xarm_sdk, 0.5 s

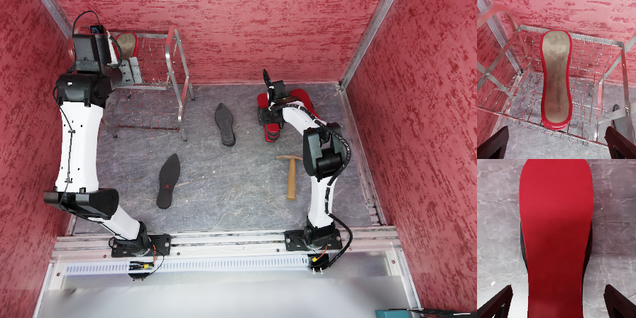R 499 -198 70, 46 5 -89, 12 -99 1, 94. L 435 301 412, 81 13 -57, 16 -99 0, 94. Camera -148 -24 955, 46 -2 -89, -4 -100 1
right.set_servo_cartesian([499.0, -197.9, 70.1, 179.6, -27.5, 6.9])
right.set_gripper_position(837)
left.set_servo_cartesian([435.4, 300.9, 412.0, -179.7, -55.6, 9.0])
left.set_gripper_position(844)

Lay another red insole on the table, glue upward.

right.set_servo_cartesian([465.4, -204.0, 129.1, 180.3, -27.9, 3.4])
right.set_gripper_position(850)
left.set_servo_cartesian([483.6, 310.6, 381.1, -180.1, -56.7, 9.2])
left.set_gripper_position(848)
